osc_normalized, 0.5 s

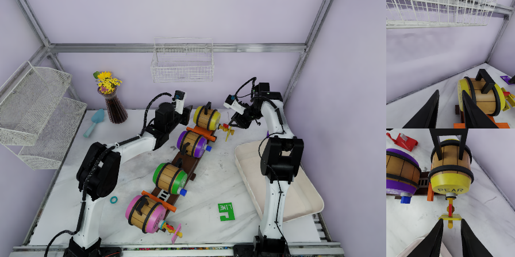R 507 -243 165, 30 56 -78, 88 -48 -1, 28. L 556 -36 218, 86 -47 -18, -48 -88 0, 40. Camera -126 -55 884, 64 -1 -77, -2 -100 0

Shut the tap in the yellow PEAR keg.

[0.021, 0.048, -0.055, 0.002, -0.003, -0.004, 0.41, 0.000, 0.000, 0.000, 0.000, 0.000, 0.000, 0.17]
